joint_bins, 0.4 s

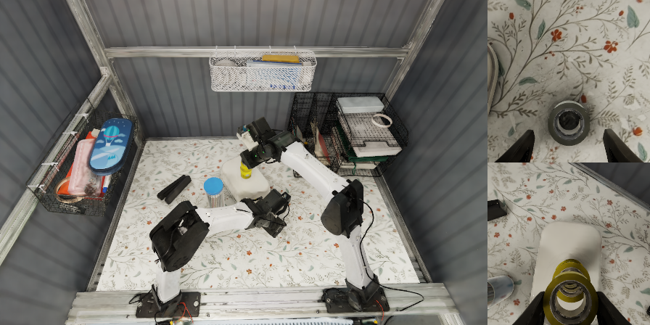R joints 36 126 128 -55 1 0, 455 31 194, 48 34 -81, 59 -81 1, 46. L joints -55 109 69 -22 -4 -5, 266 -58 41, 33 -36 -87, -75 -66 -1, 69. Camera -133 62 889, 63 -1 -77, -2 -100 0

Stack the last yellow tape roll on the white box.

128 131 121 137 128 128 0 128 135 124 140 128 129 199
